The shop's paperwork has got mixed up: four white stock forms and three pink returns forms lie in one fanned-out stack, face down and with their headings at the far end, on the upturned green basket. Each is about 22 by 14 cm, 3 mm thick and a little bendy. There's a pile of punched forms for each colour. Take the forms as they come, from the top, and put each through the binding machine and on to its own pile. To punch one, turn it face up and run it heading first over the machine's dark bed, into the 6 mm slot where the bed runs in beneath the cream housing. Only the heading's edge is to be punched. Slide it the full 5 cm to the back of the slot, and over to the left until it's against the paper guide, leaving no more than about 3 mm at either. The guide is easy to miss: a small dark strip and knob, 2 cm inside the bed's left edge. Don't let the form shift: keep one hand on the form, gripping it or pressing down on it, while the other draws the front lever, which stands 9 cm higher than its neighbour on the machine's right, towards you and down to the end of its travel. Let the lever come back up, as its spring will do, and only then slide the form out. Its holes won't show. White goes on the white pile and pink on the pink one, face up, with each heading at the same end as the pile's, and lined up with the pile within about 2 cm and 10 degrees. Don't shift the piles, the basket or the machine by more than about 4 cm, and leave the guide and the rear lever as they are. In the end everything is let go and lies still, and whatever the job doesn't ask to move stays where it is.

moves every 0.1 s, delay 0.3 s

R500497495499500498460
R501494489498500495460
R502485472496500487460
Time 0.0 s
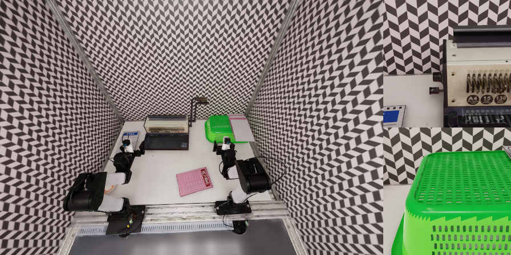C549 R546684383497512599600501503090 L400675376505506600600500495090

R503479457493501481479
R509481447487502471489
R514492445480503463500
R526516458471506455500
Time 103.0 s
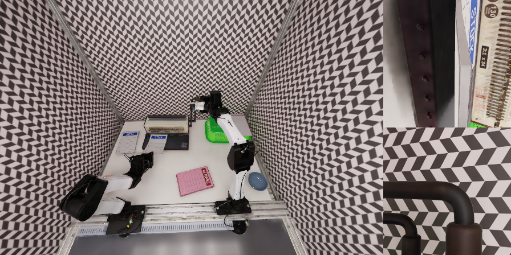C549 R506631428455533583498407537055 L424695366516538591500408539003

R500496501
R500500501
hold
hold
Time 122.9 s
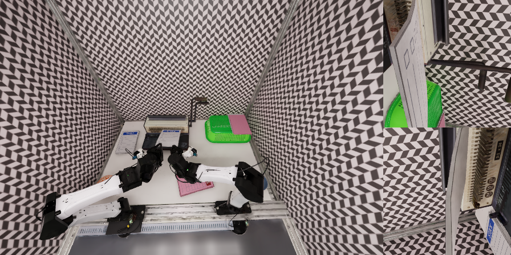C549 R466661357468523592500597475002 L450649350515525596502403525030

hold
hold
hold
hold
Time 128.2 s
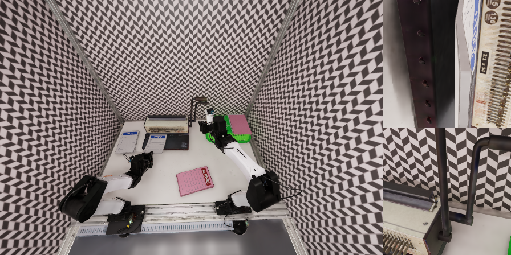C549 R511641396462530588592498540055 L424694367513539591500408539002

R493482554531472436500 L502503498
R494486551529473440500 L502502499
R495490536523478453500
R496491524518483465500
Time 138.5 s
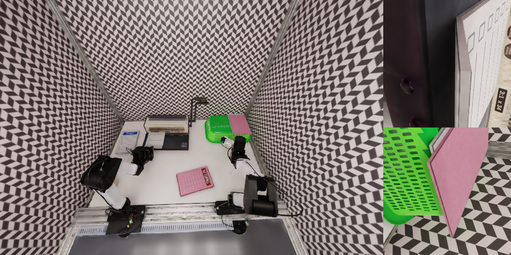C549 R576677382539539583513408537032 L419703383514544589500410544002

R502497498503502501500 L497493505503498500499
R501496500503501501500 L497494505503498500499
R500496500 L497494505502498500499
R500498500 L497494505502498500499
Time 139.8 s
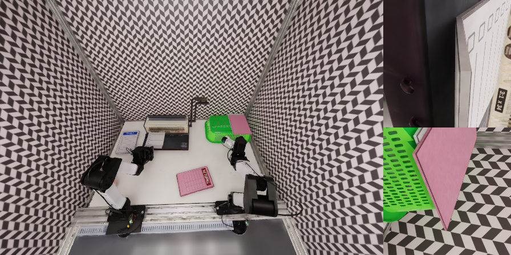C549 R579679382543532584515405529035 L419703383514544589500410544002

R495493542523489489500 L517491460503503499499
R495478541524491491500 L516489453502502499499
R495467540522494493500 L511479452
R495470536518495495500 L507471455501499499499
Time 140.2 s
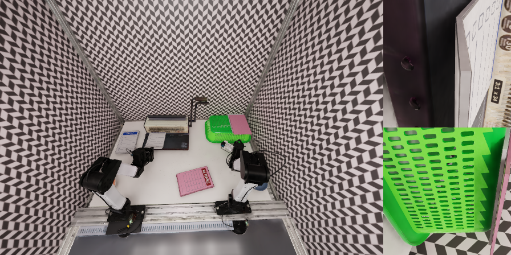C549 R581698389538528588507404527035 L422701378515541590501409541002

R495483527511496496500 L501457463500497500499
R496494520505497497500 L497451468496496501499
R495500514502497498500 L486449477493496502499
R495502511501497498500 L477447484492496503499
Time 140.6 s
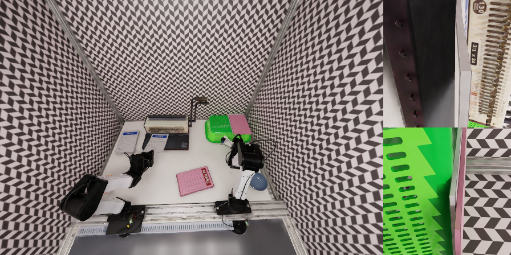C549 R581689400537508593502400507035 L426686366518532593499405533002

R494504509500498498500 L460460488491497504499
R494505508499498498500 L446472492491498505499
R494505507499498498500 L437485494493500504499
R494505507498497498500 L440488497496505503499
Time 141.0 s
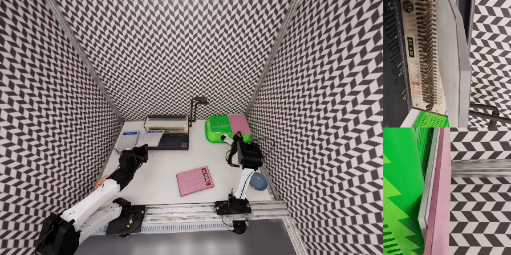C549 R582687402537505593502400504035 L418660363511527596495404527002

R493505507498497498500 L442493500500508501499
R493505507498497498500 L446493505503511501499
R494506505498498499500 L457494513505513500499
R496507503 L467490521507514501499
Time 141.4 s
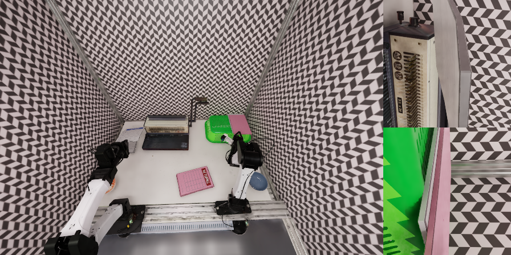C549 R582687402537504593501400504036 L392653363497530595494405530002

R498505501498499500465 L483484530509513503499
R499502501499499500465 L493477536511512504499
R500501500500499500486 L498477541510509505499
L497481543508507504499
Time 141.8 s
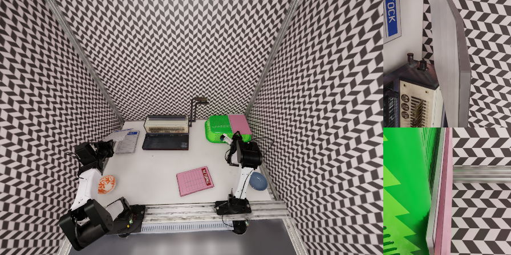C549 R580688403535505593500400505025 L369658367498534594489406534002

L497484543507505503499
L497486544506504503499
L496492540505503502499
L496497537504502502499
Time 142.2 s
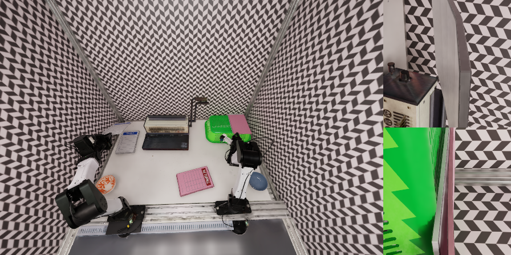C549 R580689404534505594500400506002 L364655381504530595493405530002

R501494498 L499511527504502501499
R501488497 L502522520504502501499
R501477494 L506533511504502501499
R501466492 L509544504503502501499
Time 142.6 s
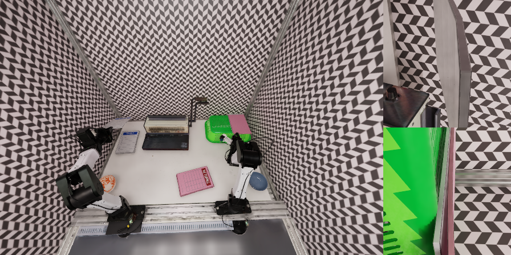C549 R580689404534505594500400506002 L360657392504529596494404529002

R500464491 L511548494501502501499
R500472491 L511544488500502501499
R501489492 L511538479499502502499
R502500493496501500499 L510535473497502502499
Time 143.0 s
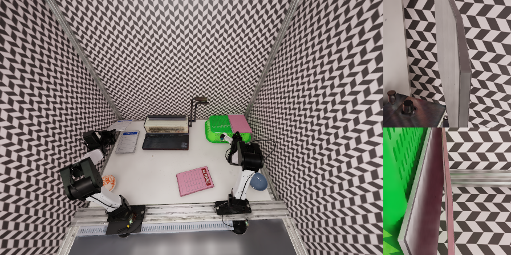C549 R580682403534504594500400504002 L359670394505530595494405530002

R502502494497501500499 L509540471493502502499
R502499495 L508543472491503501499
R502496495 L510542479492504501499
R502495495 L510544482491504501499
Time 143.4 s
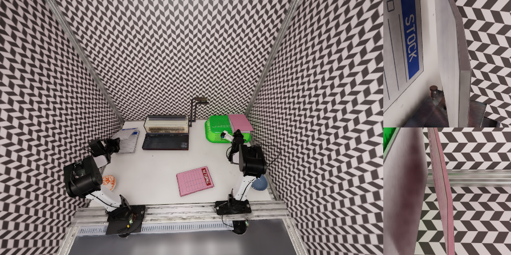C549 R579679402533505594500400505002 L361687386504537593492408537003

R502494496 L511541487493504500499
R501494497 L510534489495504500499
R501497499 L509522493498503500499
L508515494
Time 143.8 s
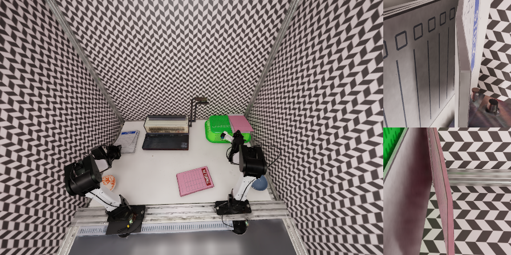C549 R579679401534506594500400506002 L361698381505545589493411545003

L508508495
L509507495
L509506495
L510507495
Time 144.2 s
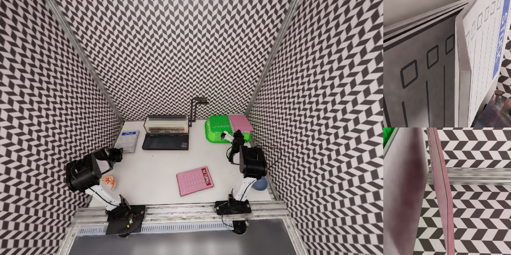C549 R579677401534505594500400505002 L362705380505547588494412548003

L510507495499502499499
L510508494499502499499
L509507495499502499499
L507504498
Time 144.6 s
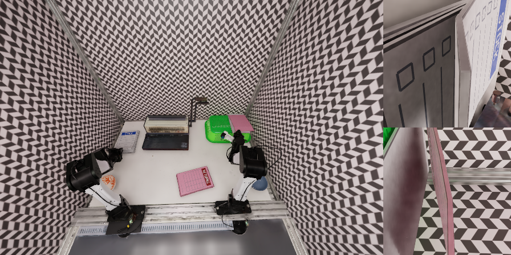C549 R579677401534505594500400505002 L361705380505547588494412547003

L505501500
L504501500
L502501500
L502501500
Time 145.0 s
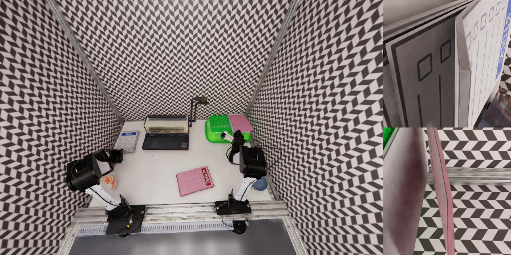C549 R579677401534505594500400505002 L363706378505547588494412547003

hold
hold
hold
hold
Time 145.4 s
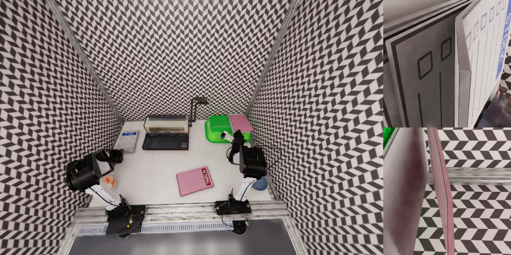C549 R579677401534505594500400505002 L363706378506547588494412547002

R498496497500500502499 L501500500499500499521
R495492495501499504499 L501499500499500499521
R487478486503499509499 L500498501497500499514
R480464479505498513499 L500495502496500500500
R471453472507497521499 L500490500487500500509
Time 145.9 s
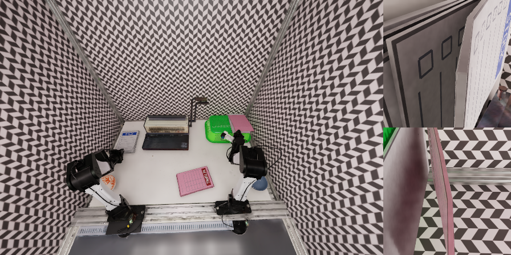C549 R579678401534506594500400506002 L363706378506547588494412548014

R465453469507496527499 L499484498480500500509
R460470468505495537499 L500474490476499500505
R459488469502495544499 L502473478474498499500
R457506471500494551499 L514467467483498499500
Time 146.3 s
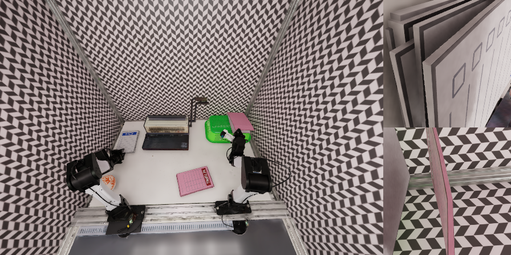C549 R573664394530501595511401498002 L364707378509554583492417555027

R456514471499494556499 L524460462492498500500
R456514471500494559499 L543454464502499501500
R456510471502495561499 L556452468509500501500
R454507472501497562499 L568456473512499500500
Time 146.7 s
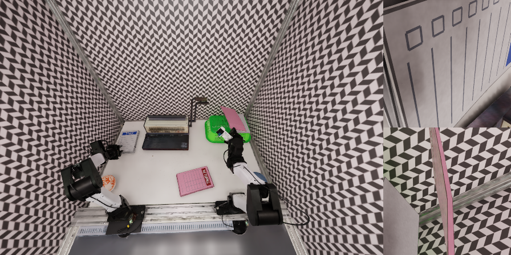C549 R558653384519502598549413492002 L366696376510566574493426567030

R452507474499498562499 L570458476512498499500
R451508476496500562499 L569459479513495499500
R450508477494502562499 L565458480513493499500
R449506478492503562499 L561460480513491498500
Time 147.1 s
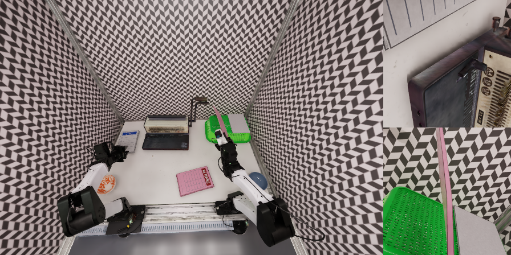C549 R540654375505507600589454499002 L389681366515559580499420559030

R449500481492504562499 L556460481513488498500
R448498483491505563499 L552461483513486498500
R446498483491505563499 L550457485514485498500
R442499485489506562499 L542449490517483498500
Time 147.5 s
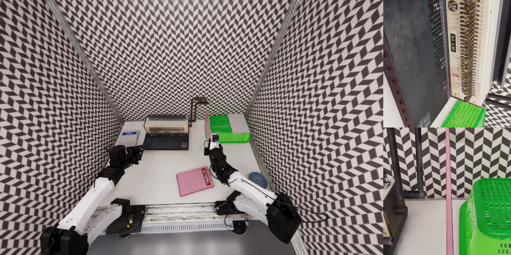C549 R520658367492514599599509507002 L420667358525546585505411546030

R440498487487506562499 L537445494518482497500
R435495490485507562499 L521453499516482496500
R432495491482507562499 L508459502514484494500
R435497492482507557499 L493467505511485493500
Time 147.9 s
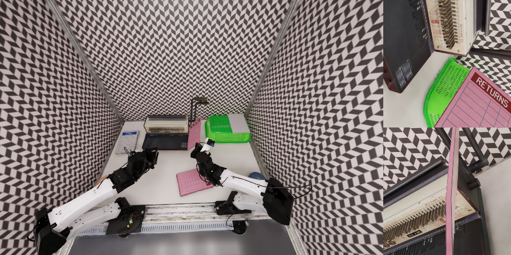C549 R499661361481519596579561503002 L446659350528538588509407537030

R440500492482506552499 L487470506509488493500
R457501494485506540499 L489476504506491494500
R470500495488505530499 L491479503505493495500
R485498497493504518499 L492480503504494495500
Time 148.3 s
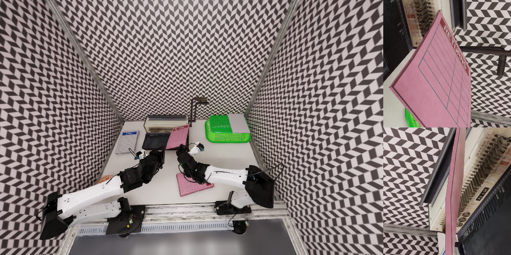C549 R475661358471522593533594488002 L453654349521530593507405530030

R492497498496503510499 L493481502504494495500
R496498498498502505499 L494484502503495496500
R496498498 L495491501502497498500
R496498498 L497496500
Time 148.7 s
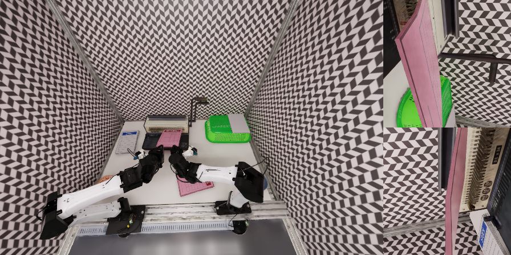C549 R466662357468523592504597477002 L452651350518528594504404527030

R497498498 L498498499
R498498498
hold
hold
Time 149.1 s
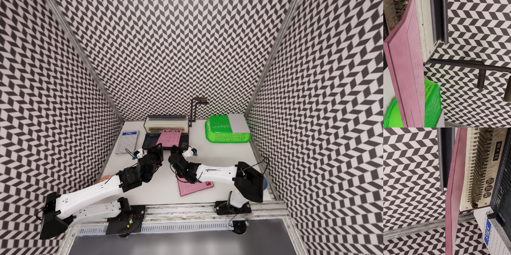C549 R465662357467523592501597475002 L451649350515525596501403525030

hold
hold
hold
hold
